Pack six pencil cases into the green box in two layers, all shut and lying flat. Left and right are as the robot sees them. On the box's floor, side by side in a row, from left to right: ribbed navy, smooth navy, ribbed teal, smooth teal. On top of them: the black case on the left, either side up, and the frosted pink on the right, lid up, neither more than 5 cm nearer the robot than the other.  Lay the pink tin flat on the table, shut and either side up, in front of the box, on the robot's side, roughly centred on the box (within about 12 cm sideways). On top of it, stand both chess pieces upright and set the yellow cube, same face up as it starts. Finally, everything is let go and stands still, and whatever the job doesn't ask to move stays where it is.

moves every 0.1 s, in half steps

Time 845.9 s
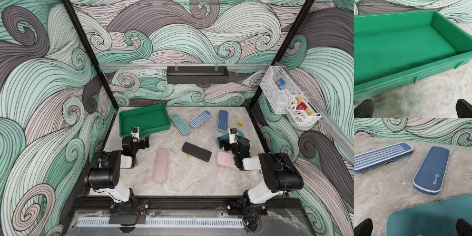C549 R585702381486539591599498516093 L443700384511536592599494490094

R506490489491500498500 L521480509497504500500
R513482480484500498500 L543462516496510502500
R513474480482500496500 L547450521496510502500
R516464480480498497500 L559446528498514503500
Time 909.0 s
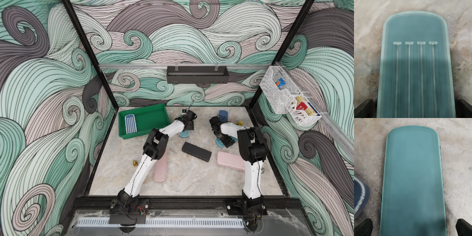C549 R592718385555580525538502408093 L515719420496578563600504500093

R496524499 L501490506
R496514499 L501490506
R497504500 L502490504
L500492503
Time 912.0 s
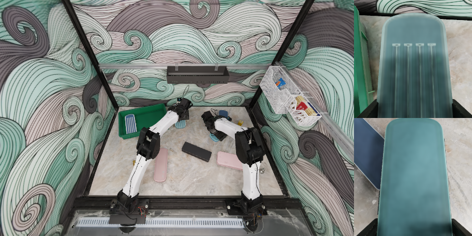C549 R578706390551579533553501416074 L507693423497575566600501504074

R425460528499464502490 L410492511495492506490
R420466534500464503490 L409500510496492505490
R415478535499462502490 L411498517499492504490
R413486536499462502490 L411494519503494502490
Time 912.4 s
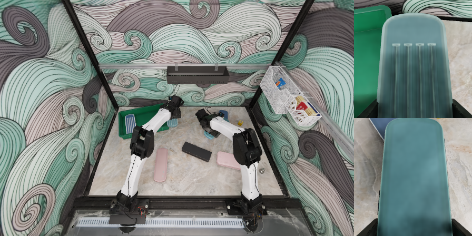C549 R566701394544579542569500428074 L490691425490577563599504510074

R413492536499462502490 L413488526507494501490
R439494529499474502490 L443490521507496501490
R437492532500474503490 L443492524508496499490
R430488537502472504490 L439494523508496499490
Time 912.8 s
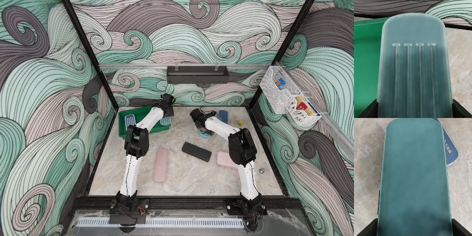C549 R557701398539579547578498438074 L479690428487576564599504514074

R417488542502466504490 L424498522507496501490
R407490541502462504490 L412494528507492501490
R404490542502460504490 L405492530510492500490
R410490541502462504490 L414494529510492500490
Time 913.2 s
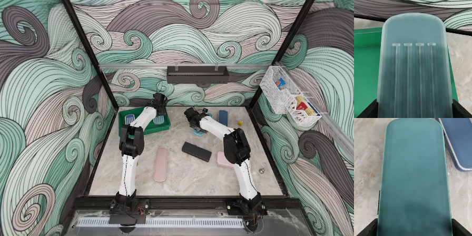C549 R545701402530580552588498452074 L464690431484575564598504520074

R410492541502462507490 L419498526508494499490
R408494543502462507490 L419498528508494499490
R414496539503464505490 L426500526507496501490
R411506539503464505490 L423510527509496502490
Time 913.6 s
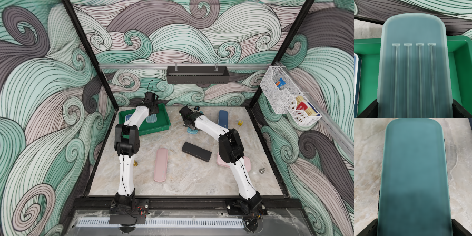C549 R534702407521580556594498467074 L451690434481573565597504525074

R409516538503464505490 L422520525509496502490
R419516536503468505490 L437524522507496501490
R441534527502476507490 L457542520
R460542522504484508490 L479554517
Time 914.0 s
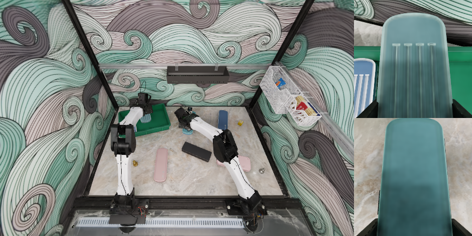C549 R525707410514581557598497480074 L440692436478572566596503528074

R471544521505490509490 L493570512
R476534517505494507490 L499560512
R480534515505494507490 L503546505
R480530515505496507490 L507544498
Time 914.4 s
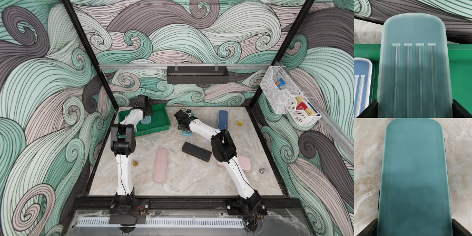C549 R524713411513581558598497481074 L440696436479571567596503528074

R482528514505496507490 L509550489
R482522514504496508490 L509536489
R483522512504496508490 L507516495
R484520510504496508490 L508502496507500501490
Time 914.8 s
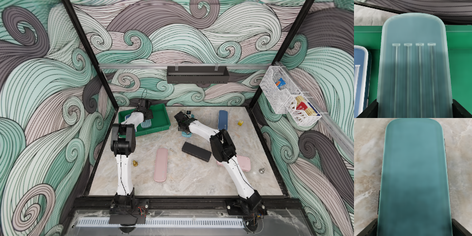C549 R524716411513580558598498481074 L440703433479573565596504527074

R484520510505496507490 L511498493507500501490
R484522510503496505490 L511494493507500501490
R483520512503496505490 L511494493509500502490
R483514512503496505490 L507494498507500501490
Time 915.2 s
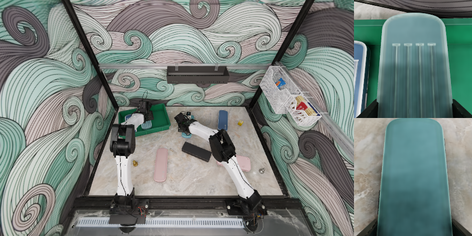C549 R524720411513580558598498481074 L442704430479573565596504526074

R484508510503496505490 L503496502507498501490
R484502510505496507490 L502494507507498501490
R485502509503496505490 L502496507506498502490
R485502509503496505490 L501496506506498502490
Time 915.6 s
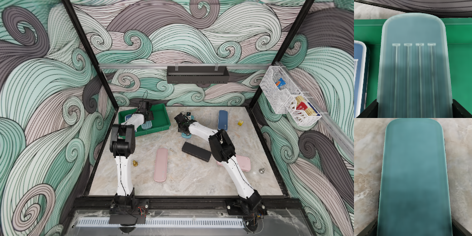C549 R523720412512580559598498481074 L442703430479573566596504526074

R485500509502496507490 L501496506
R487500507502496507490
R488500506
R493502502
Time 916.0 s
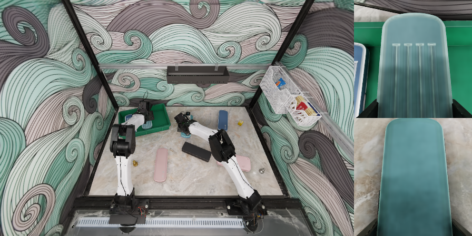C549 R522720413509580560599501483074 L442703431479571567596504527074

R497502500
hold
hold
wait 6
L503506492
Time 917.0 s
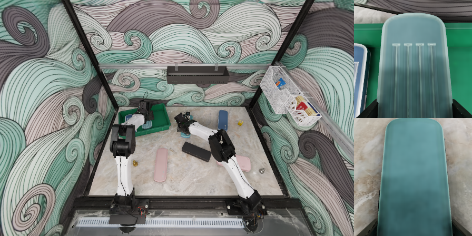C549 R522720413509580560599502483074 L442703431478571567596504527074

L505512484
L507518485
L505518491
L505524497
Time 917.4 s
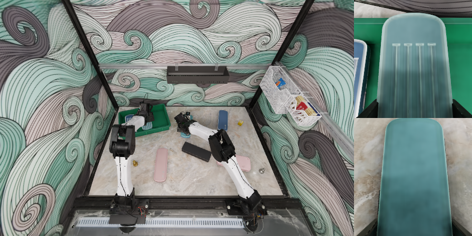C549 R522720413509580560599502483074 L442704429478570568596504528074

L504532495
L505538497
L505546497496502499490
L502554497493502499490
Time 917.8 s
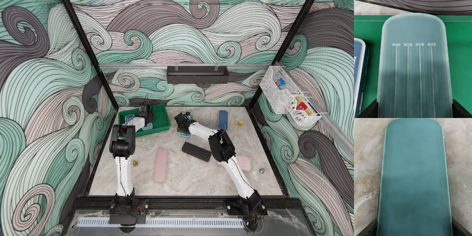C549 R522720413509580560599502483074 L442706428478569569596503528074

L502560497491502498490
L502562497488502499490
L501568498487502497490
L498572499484502498490
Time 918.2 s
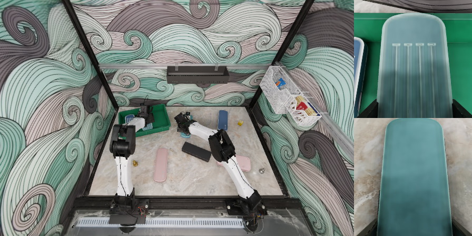C549 R522720413509580560599502483074 L442707428478569569596503528074

L499572502482502496490
L500562503485502496490
L501554506484502495490
L499552507484502495490
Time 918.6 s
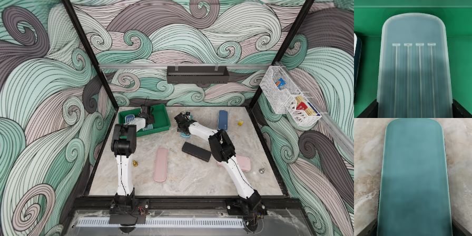C549 R522720413509580560599502483074 L443711428478572566596504527074

L499550512484502495490
L498552506484502495490
L496550502485502496490
L496546499488500496490
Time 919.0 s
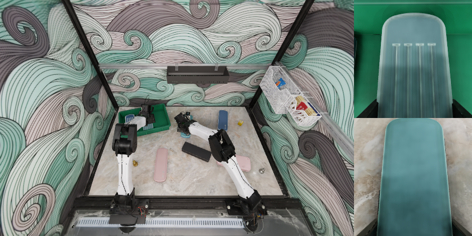C549 R522720413509580560599502483074 L443712430479574564596504527074

L493544499490500497490
L494544501490500497490
L494544501490500497490
L494540498491500498490
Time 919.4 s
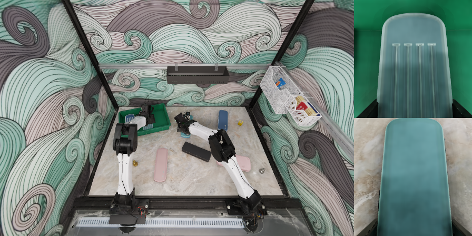C549 R522720413509580560599502483074 L443715430480576562596504527074

L495526496494500498490
L498508499
hold
hold
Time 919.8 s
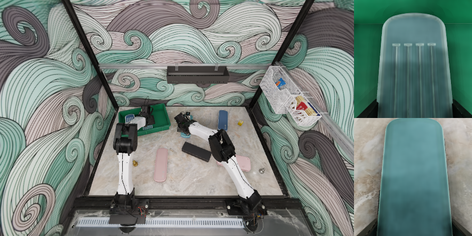C549 R522720412509580560599502483074 L442717430481577561596503527074

hold
R500500500501500498521 L502500501500500500514
R502500501501500498521 L500500500500500500508
R502500501500500500519 L500500500500500500507
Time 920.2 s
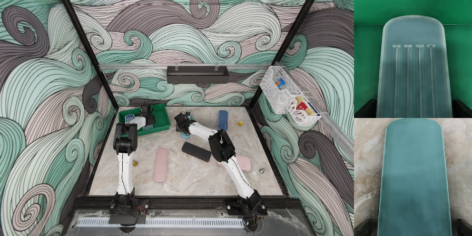C549 R522720412509580560599501483093 L442717430481577561596503527083

hold
hold
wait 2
R500470500 L500474497
R500442497 L500444497
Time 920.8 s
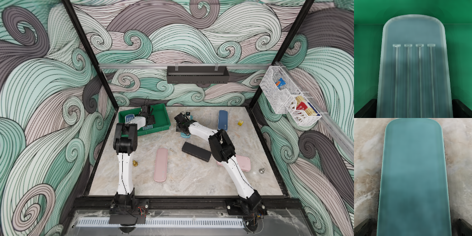C549 R522720412509580559599501483093 L442717430481577561596503527082

R516404502 L505402497
R529366512 L511360499503502500500
R554372519505502504500 L529350495506506499511
R575384528508502506500 L546352490507508501511
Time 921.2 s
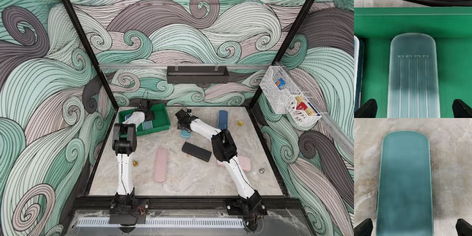C549 R526711413511581558598499483093 L443704431481578560596504526090

R587412528506502505500 L559376483504510501507
R590446525 L578412478500512500500
R580466524503498505500 L587438474499514502500
R572472525505496507500 L587446474499514502500
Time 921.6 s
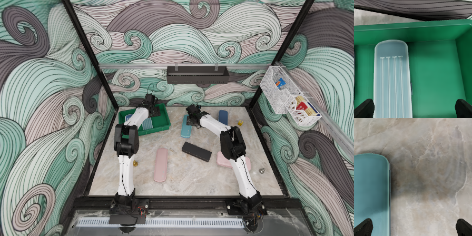C549 R541708416515581556598497479093 L453695430485578561598503520093

R569466529508494509500 L587452476502512501500
R567458535513494510500 L586452481504512501500
R567454537514494511500 L586462484504512501500
R568454540515494510500 L585474482504512501500
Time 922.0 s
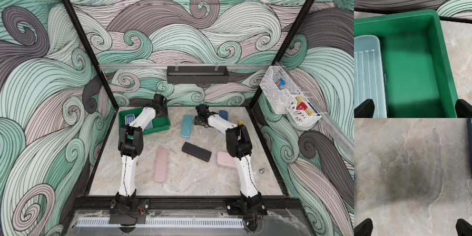C549 R555711418516583554597496478093 L468692427491579561599503512093

R568458540514494508500 L585482485506512502500
R567460537514494508500 L584494487503510502500
R567460537514494508500 L584500490503510502500
R569462536512494507500 L586504491502510504500
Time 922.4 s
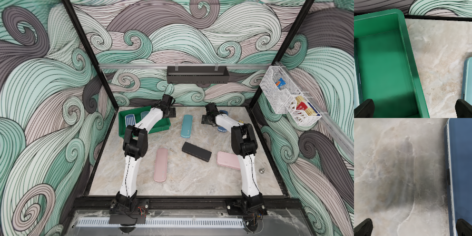C549 R569713422516583554597497476093 L483690425497577563600501503093

R569460539513494505500 L583514488501510506500
R570464540513494505500 L581518487501510506500
R572470538513494505500 L579518486501510506500
R570476537511494506500 L578516488501510506500
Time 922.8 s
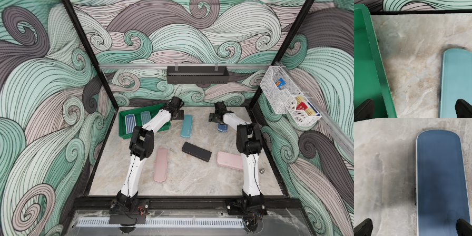C549 R585713426516582556597498475093 L499693424502577563600502495093

R561482535511494506500 L580516489502510504500
R553488533509494505500 L580520489500512503500
R539490535509492505500 L568522487499510504500
R517490531508492503500 L563528488499508504500
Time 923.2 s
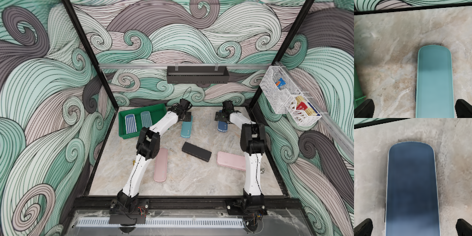C549 R595713428516581556597498474093 L512696422507577563599501488093

R500490526508492503500 L555532487499508504500
R491486521506494505500 L550530488499506504500
R490484520508494506500 L540526491501506506500
R491484521508494506500 L528524494
